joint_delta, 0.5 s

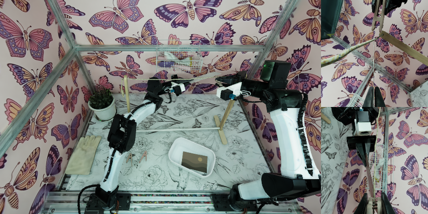R joints 0 84 109 -50 -46 -97, 362 -183 464, 63 72 -29, 33 9 94, 18. L joints -29 131 112 50 54 34, 460 -93 390, 7 -95 31, -48 -30 -82, 1. Camera -117 57 865, 65 0 -76, 1 -100 0

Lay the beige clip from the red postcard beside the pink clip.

R434474488448445452496 L486451331556476490499
